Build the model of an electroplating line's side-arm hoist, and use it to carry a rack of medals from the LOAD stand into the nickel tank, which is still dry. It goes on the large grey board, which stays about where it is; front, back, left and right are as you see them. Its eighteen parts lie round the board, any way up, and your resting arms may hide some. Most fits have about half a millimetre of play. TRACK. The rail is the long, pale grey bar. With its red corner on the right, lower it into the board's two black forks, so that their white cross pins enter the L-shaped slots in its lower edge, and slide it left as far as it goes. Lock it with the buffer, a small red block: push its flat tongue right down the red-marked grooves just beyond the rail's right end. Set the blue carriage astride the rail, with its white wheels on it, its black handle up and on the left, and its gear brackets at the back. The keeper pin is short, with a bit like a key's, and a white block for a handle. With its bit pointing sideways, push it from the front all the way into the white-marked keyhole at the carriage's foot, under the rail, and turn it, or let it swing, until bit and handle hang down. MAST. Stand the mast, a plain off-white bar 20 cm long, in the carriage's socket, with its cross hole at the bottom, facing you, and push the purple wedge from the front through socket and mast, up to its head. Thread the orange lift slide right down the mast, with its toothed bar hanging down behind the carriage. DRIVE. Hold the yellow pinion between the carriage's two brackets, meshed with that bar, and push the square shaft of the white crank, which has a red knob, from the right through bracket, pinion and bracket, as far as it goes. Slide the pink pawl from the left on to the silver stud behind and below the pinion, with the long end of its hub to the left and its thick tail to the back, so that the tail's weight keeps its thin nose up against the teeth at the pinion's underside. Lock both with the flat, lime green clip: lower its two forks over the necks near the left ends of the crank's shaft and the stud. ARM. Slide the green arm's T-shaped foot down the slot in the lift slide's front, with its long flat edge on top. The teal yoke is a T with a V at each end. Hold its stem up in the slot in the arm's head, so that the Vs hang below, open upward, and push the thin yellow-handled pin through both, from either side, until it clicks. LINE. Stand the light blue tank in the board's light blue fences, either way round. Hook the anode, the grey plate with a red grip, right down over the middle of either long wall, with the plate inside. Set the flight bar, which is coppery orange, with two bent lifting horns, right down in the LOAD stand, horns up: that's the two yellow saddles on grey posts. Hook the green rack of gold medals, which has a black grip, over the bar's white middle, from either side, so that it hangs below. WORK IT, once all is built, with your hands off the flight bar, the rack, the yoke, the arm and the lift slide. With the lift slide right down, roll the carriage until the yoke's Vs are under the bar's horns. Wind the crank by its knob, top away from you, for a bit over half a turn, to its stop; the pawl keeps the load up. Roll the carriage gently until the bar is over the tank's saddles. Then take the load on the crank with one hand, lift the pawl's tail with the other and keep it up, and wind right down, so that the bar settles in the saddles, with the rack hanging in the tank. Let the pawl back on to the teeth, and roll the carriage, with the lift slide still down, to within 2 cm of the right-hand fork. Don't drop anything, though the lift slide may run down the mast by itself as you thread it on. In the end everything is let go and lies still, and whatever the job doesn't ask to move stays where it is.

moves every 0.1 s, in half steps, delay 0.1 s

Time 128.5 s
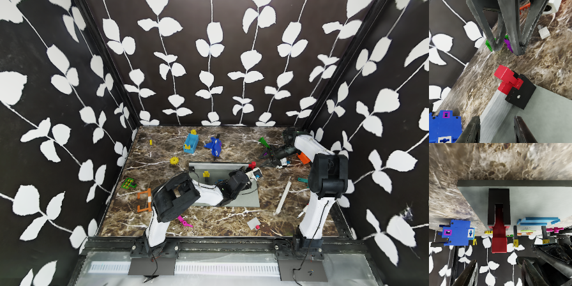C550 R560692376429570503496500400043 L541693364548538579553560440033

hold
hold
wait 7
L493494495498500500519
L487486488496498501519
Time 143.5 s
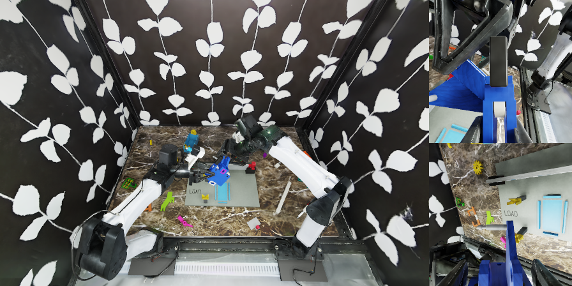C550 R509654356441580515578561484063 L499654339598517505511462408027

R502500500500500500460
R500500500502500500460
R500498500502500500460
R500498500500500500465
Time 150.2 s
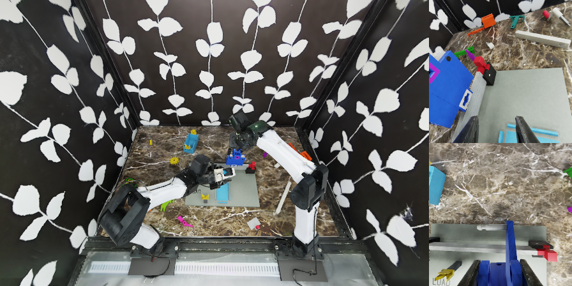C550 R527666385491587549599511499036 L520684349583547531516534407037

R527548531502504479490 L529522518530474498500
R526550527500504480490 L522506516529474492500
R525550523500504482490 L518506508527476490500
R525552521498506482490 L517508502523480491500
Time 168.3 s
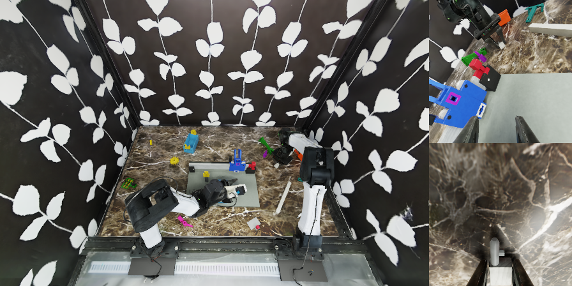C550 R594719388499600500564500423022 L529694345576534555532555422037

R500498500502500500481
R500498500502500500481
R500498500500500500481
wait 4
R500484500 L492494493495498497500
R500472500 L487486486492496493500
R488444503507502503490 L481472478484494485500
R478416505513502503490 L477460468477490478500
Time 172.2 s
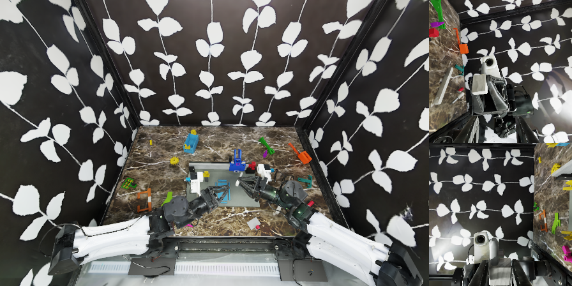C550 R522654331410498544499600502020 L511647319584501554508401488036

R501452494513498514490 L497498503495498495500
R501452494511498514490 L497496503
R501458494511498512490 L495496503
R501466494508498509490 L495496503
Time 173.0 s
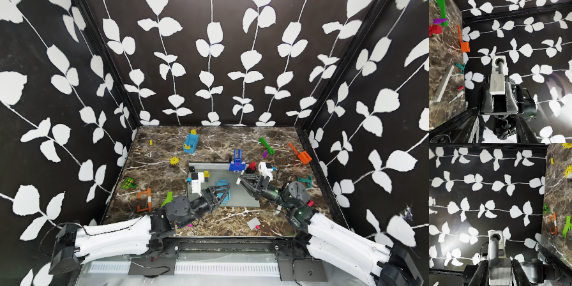C550 R523649330410491544493600507020 L512647319584502554507401492036

hold
hold
L500504500
R498504500 L500504500
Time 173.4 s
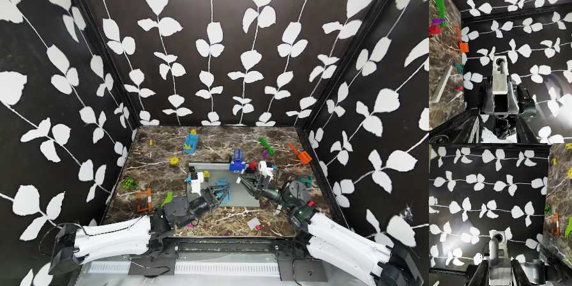C550 R523648331411490543492599508020 L512647319584501555506401492036

R498504500
R500504500 L502504500
R500506500
R500506500
R500506500
R500506500
R500504500
hold
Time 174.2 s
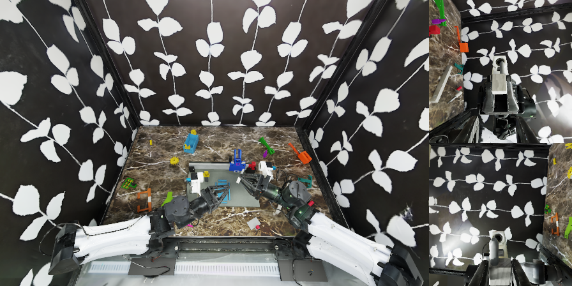C550 R523648331410490543493599507020 L512647319584501555506401492036

hold
hold
L510498508
L520496516
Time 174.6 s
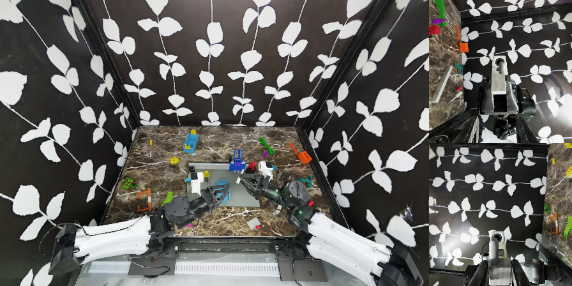C550 R523648331410491543493600507020 L512647319584501555506401492036

L529494520
L532484524
L528466516503502493500
L525454513506504489500
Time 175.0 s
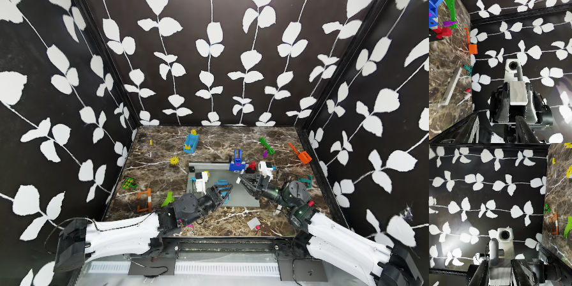C550 R523648330410491543493600507020 L516653323582507556512401494036

L523454509506504489500
L521464510504504491500
L516466507505504493500
L516464507505502493500
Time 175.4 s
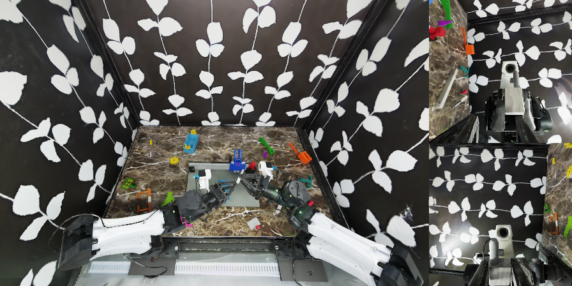C550 R523648330410491543493600507020 L518651325583506556511401494036

L518464506505502493500
L516466507505502493500
L516470507505502493500
L518470508505504493500
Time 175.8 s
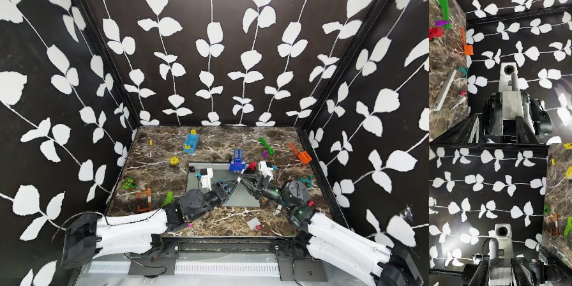C550 R523648331411491544493600507020 L520651326583505556510401494036

L516470507505504493500
R497500495 L515470503503504495500
R494500489 L512470497503506495500
R494500489 L512470497503506495500
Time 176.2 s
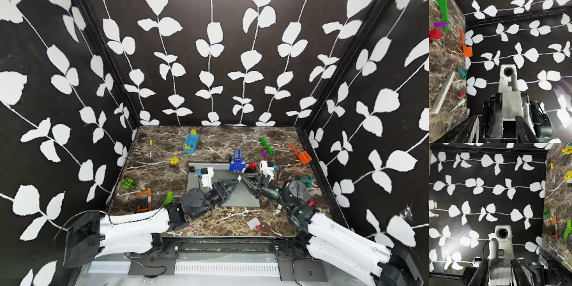C550 R523648332412490546493600507020 L521651327582504557510401493036

R494500489 L512470497503506495500
R494500491 L512470497503506495500
R494504491 L512472497503506495500
R492510490500494498490 L509480496503504497500
R492514490497492497490 L509484496
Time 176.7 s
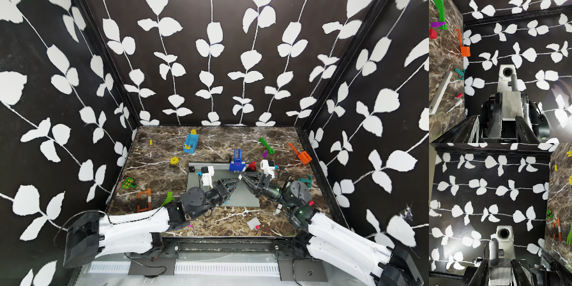C550 R524646332412488547491599509020 L521649327582503557509401493036

R492516490497492497490 L507486496
R492518490497492497490 L507488496
R490518490497492495490 L507488496
R490520490495492495490 L507490496
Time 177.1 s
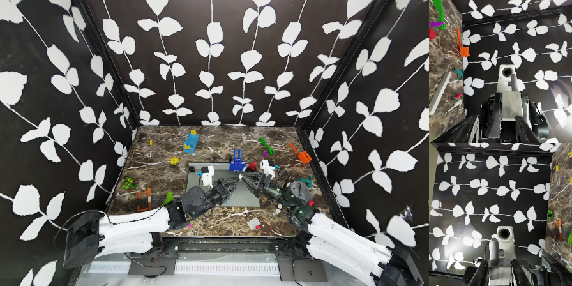C550 R524645332413487547491599510020 L521648327582503556508401493036

R489520488495492495490 L507490496
R489518488495492495490 L507490496
R490520490495492495490 L507490496
R490520490495492495490 L507490496
R490520490495492495490 L507490496
R490520490495492495490 L507490496
R489520488495492495490 L507490496
R490520490497492495490 L500490492
R490520490495492495490 L491492488
R490520490495492495490 L484494483
R492518490497492495490 L479496480502502500500
R494518493495496495490 L476500485
R504514507497504497490 L481514490
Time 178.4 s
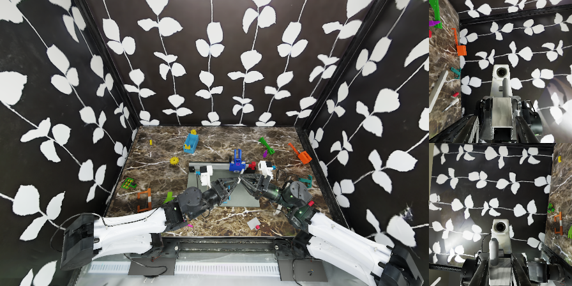C550 R522646329409489540491599509020 L520645326583500555506401492036

R511508520498512500490 L482526492497498507500
R512506520498514500490 L481524490497496507500
R510504518500512500490 L477524487497496507500
R509504514500510500490 L477524487497496505500
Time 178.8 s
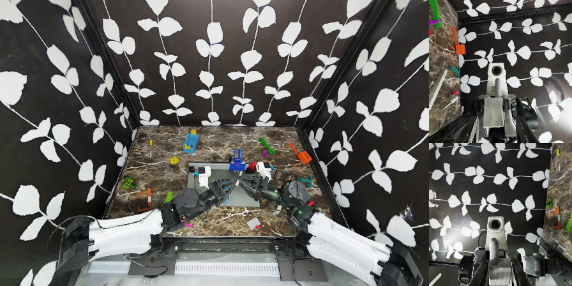C550 R521648328408490539492599507020 L518645324584500555506401492036

R508502510500508500490 L480526494497496507500
R506498507 L487534499496496509500
R503496503 L492536500496496509500
R502494502 L492534502496496509500
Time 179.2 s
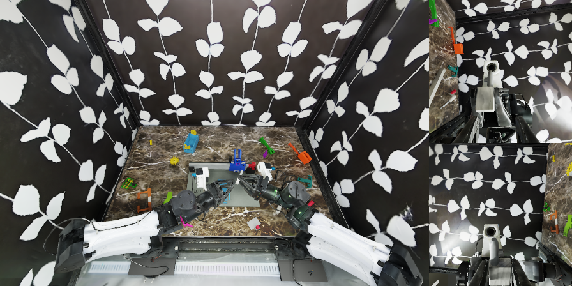C550 R522649330410491542493600507020 L516644323584499555504400491036

R502494500 L492534502496496509500
R500494498 L492532500496496509500
R499496496 L494526499497496507500
R499496496 L496514499
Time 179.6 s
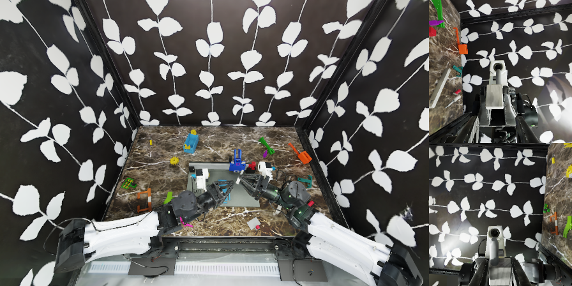C550 R522648330410491543493600507020 L516647323583502555507401492036

R499496496 L496506501
R499496496
R498498498
hold
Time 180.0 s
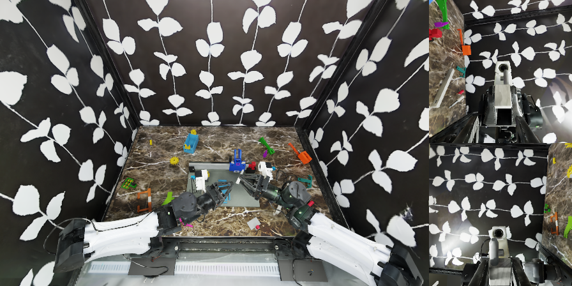C550 R522648330410490543493599507020 L515648323582503556509401493036

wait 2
L499496494
L496492491500502498500
L503494497
L512496508
L519500514
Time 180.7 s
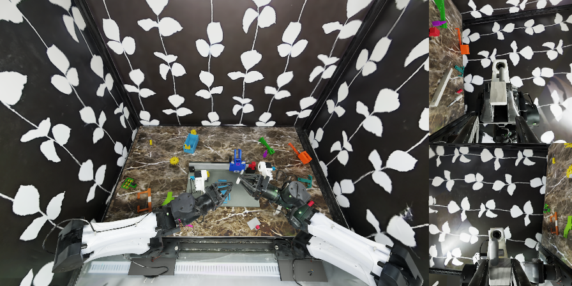C550 R522648330410491543493600507020 L515648322583502556508401493036

L521492514
R500496500 L521478514503502493500
L519466514504500489500
L520460516504502489500
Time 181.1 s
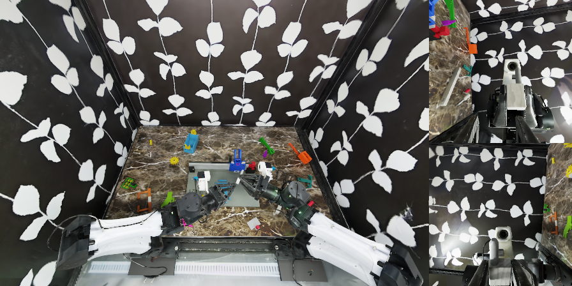C550 R522648330410491543493600507020 L518653323582508556513401494036

R500496500 L519458514504502489500
R500496500 L519458514504502489500
R500496500 L521462514504502489500
L517464511504502489500
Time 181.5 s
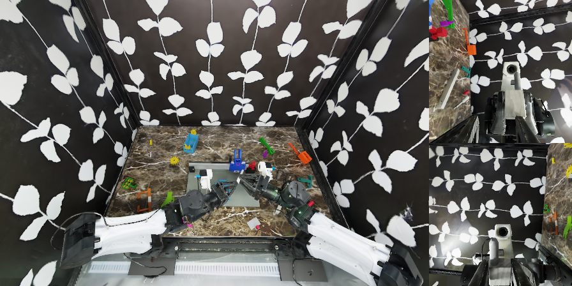C550 R522648331411491544493600507020 L520652325582507557513401494036

L513466505504502489500
R497498495 L513466501504504491500
R496498493 L513468501504504491500
R497500495 L511468502504504491500
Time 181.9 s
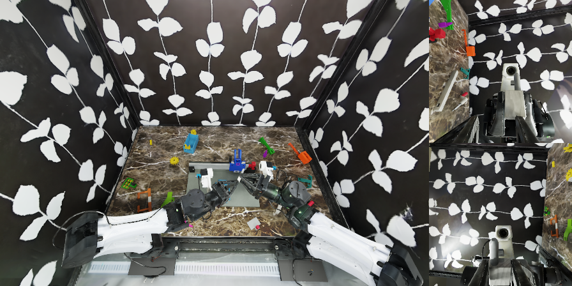C550 R523648331411490545493599508020 L520651326582506557512401494036

R497500495 L511468502502504491500
R496500493 L510470500502504491500
R496504491 L510474498503504493500
R494510489497494497490 L507480496503504493500
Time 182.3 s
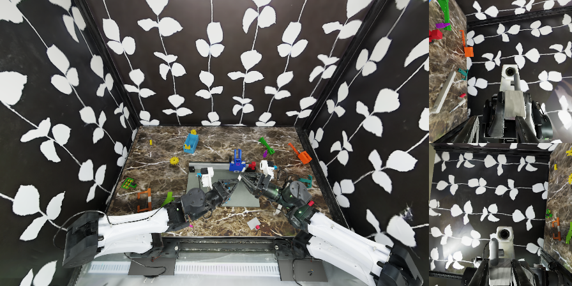C550 R524646332412488546491599509020 L521650327582505557511401494036

R494514489495492497490 L505484497503504495500
R492516490495492497490 L505486495501504496500
R492516490495492495490 L505486495501504496500
R492518490495492495490 L503488495
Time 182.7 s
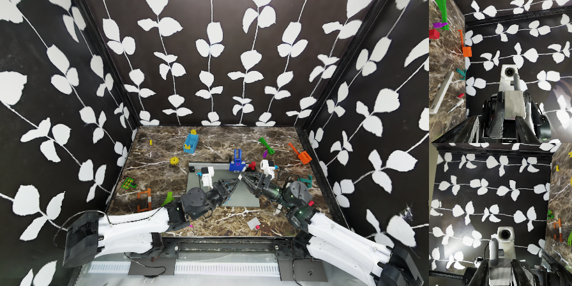C550 R524646332413487547491599510020 L521649327582504557510401494036

R492518490495492495490 L503490497
R492520490495492495490 L503490495
R492520490495492495490 L503490495
R492518490495492495490 L503490495
R492518490495492495490 L503490495
R492518490495492495490 L503490495
R492518490495492495490 L503490495
R492518490495492495490 L503490497
R492518490495492495490 L503490497
R492518490495492495490 L503490495
R492520490495492495490 L496492491
R492520490495492495490 L489492486
R492520490495492495490 L482494483
R492520491492492493490 L476498483
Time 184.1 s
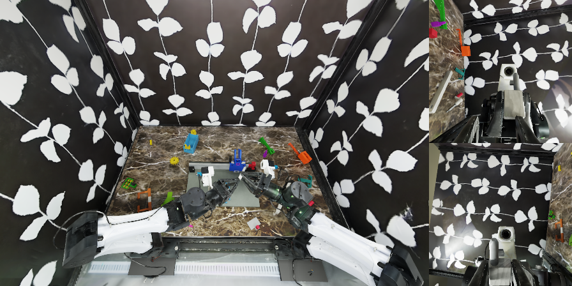C550 R524645331412486545490599511020 L521648326583503556508401493036

R495518497493496495490 L473512487498496502500
R507508513496508499490 L478528492498496509500
R510506518496512499490 L476528495498494509500
R511506520496512499490 L472530494497492507500
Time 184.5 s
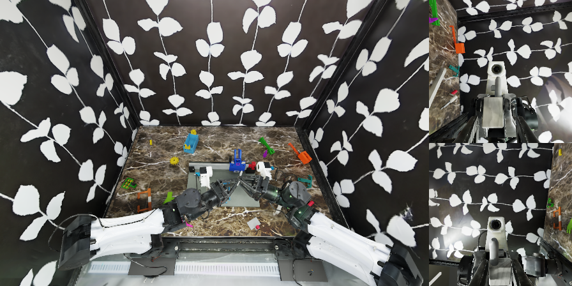C550 R521647328408489538492599509020 L520645324584501554506401492036

R510506518498512500490 L470528492497492507500
R507504515498510500490 L470526492497492507500
R506498509500508502490 L475532499496492509500
R503496503 L482548504495492513500
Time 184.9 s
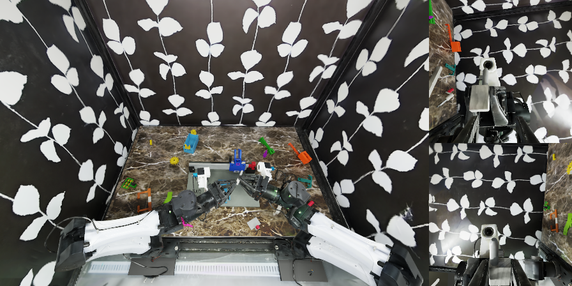C550 R522649330410491542493600506020 L517642322585497553502400491036

R502494500 L487558507493490516500
R501494496 L487556507493490516500
R499492496 L487558507493490516500
R499490496 L486558509493492516500
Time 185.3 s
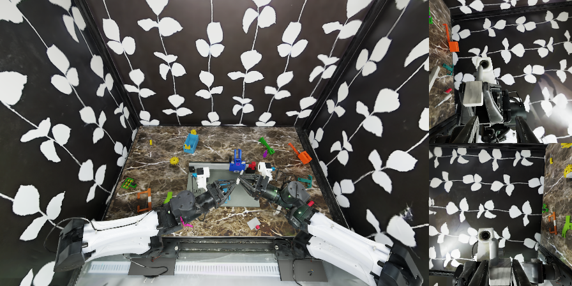C550 R522649330410492544494600506020 L517642321584497553502400491036

R499488496 L487548507495492515500
R499492496 L491526506496494509500
R499494496 L495508503
hold
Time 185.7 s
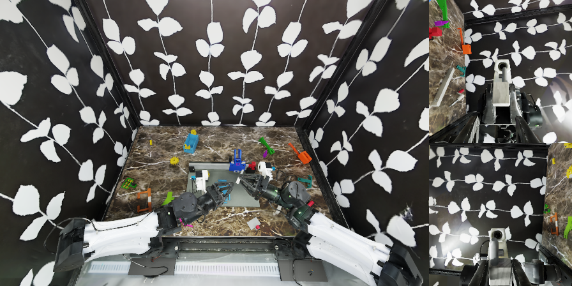C550 R522648330411490544493599507020 L516648322583504556509401493036

hold
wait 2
L497494497502504498500
L494490493502506498500
L499492496
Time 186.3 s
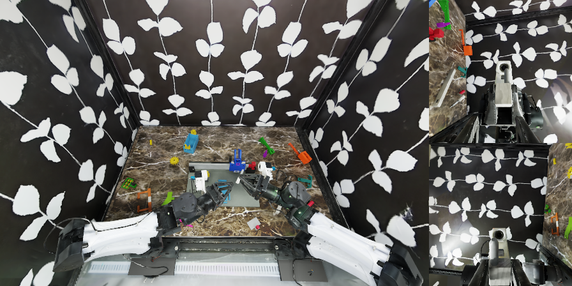C550 R522648330411490544492599508020 L515648322582504557509401493036

L508496500
L516502507
L519500510
L519492512
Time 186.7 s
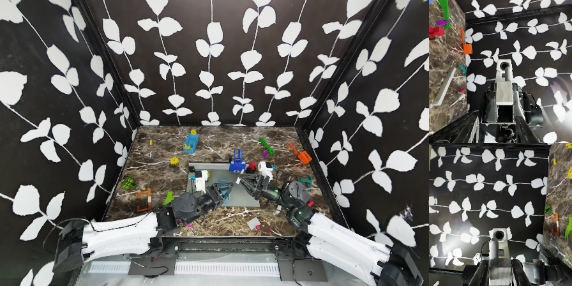C550 R522648330411490544492599508020 L515649322583505556510401494036

L519480512503502493500
L519472512504502491500
L519464512504502491500
L521460514506502489500
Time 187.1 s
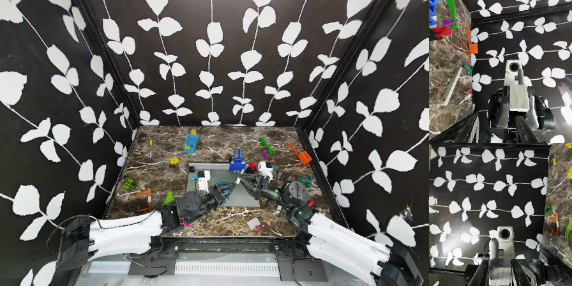C550 R522648330411490544492599508020 L517653324583509556514401495036

L521458514506502489500
L521462514506502489500
L521462514506502489500
L517460511506502489500
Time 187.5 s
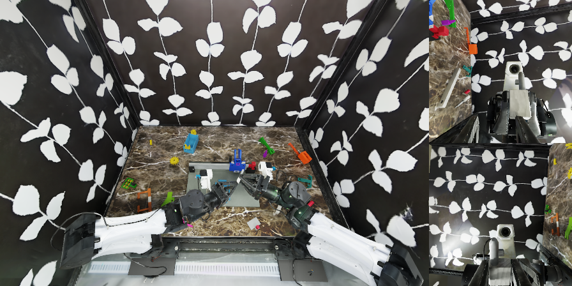C550 R523648331411490544492599508020 L520652325582508556513401495036

L514460507506502489500
R497502495 L511462504504504491500
R497502495 L511462504504504491500
R497502495 L511462504504504491500
R497502495 L511462504504504491500
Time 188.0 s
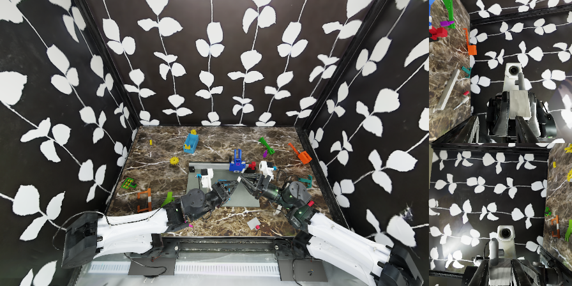C550 R523647331412489546492599508020 L520652326582508556513401495036

R495504495 L509466502504502491500
R492510493497494497490 L506470501504502491500
R490514492497492495490 L504476499505502493500
R490514492497492495490 L504478499505502493500
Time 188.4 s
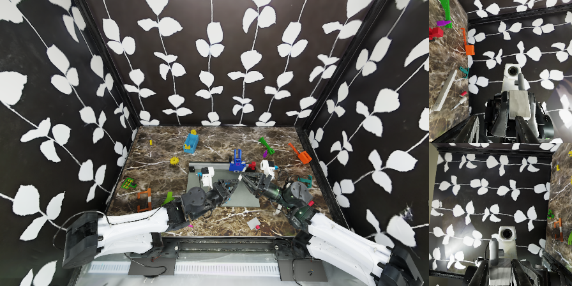C550 R524646332413487547490599510020 L521650327583507556512401495036

R490514490497492495490 L504480499505502493500
R490514490497492495490 L503482497503502493500
R490516490495492495490 L502484498503502495500
R490518490494492493490 L502484498503502495500
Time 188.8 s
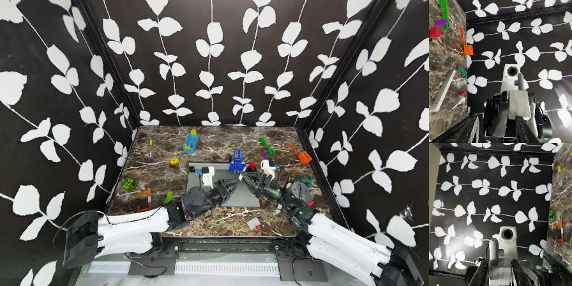C550 R524645332413485547489599511020 L521650327583506556511401494036

R490518490494492493490 L502486498
R490520490494492493490 L502488498
R490520490494492493490 L500488498
R490520490494492493490 L500490498
R490520490494492493490 L500490498
R490522490494492493490 L500490498
R488522490494492493490 L500490498
R488522490494492491490 L500490498
R490522490494492493490 L500490498
R490522490494492493490 L500490498
R490520490494492493490 L500492500
R490522490494492493490 L500492500
R490520490494492493490 L500492500
R490522490494492493490 L500492500
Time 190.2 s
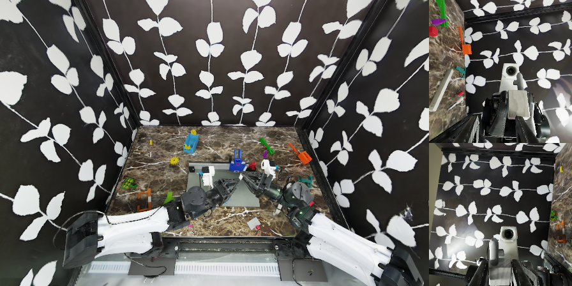C550 R524644332413485547489599512020 L522649326583505555510401494036

R490522490494492491490 L500494500
R490522490494492491490 L500494500
R490522490494492491490 L500496500
R490522490494492493490
